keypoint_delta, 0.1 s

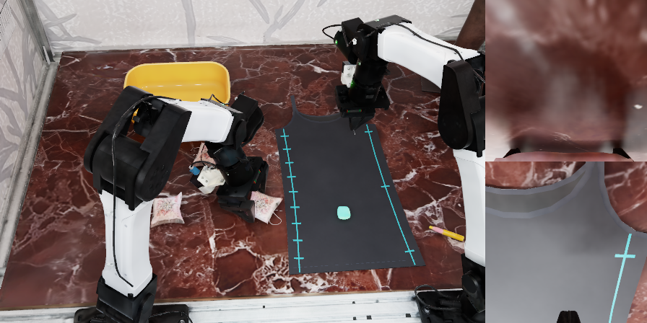R 244 821 733, -3 100 0, 99 3 10, 1. L 26 868 557, 35 93 -14, 35 1 94, 64. Camera 883, 0 79 61, 100 0 0

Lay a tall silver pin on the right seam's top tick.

R526490516490498497481499495 L500500500493500480508500520
